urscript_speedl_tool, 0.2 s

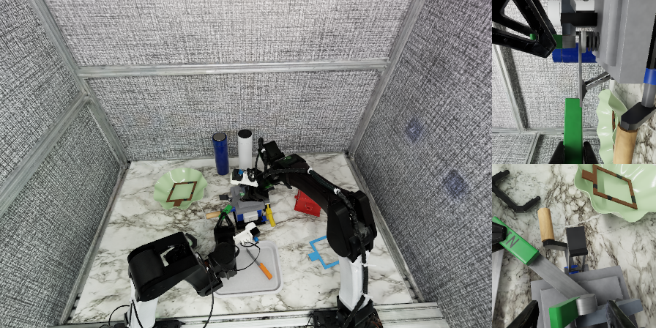R -13 707 517, -70 72 6, -5 -14 99, 54. L -82 740 436, -12 -1 99, -1 100 1, 14. Camera 885, 0 73 68, 100 1 0

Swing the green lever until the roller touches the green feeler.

speedl(in_tool([0.010, 0.019, -0.006, 0.03, -0.01, 0.03]), a=5) # right
rq_move(105) # right
speedl(in_tool([0.000, 0.000, 0.000, 0.00, 0.00, 0.00]), a=5) # left
rq_move(255) # left
